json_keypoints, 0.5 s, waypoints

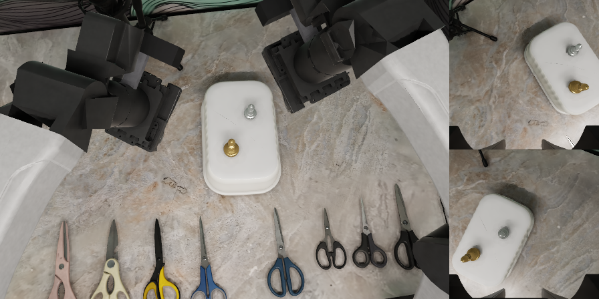R 390 -157 203, 33 12 -93, 36 -93 1, 47. L 375 103 187, 36 -26 -90, -57 -82 0, 46. Camera 139 6 735, 33 -5 -94, -14 -99 0
{"right": {"points": [349.6, -171.7, 315.6, 377.7, -126.1, 203.1, 401.6, -188.5, 203.6]}, "left": {"points": [331.9, 133.9, 295.1, 356.0, 75.8, 187.6, 394.2, 130.2, 187.3]}}

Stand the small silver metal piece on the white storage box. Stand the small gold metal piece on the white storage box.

{"done": true}
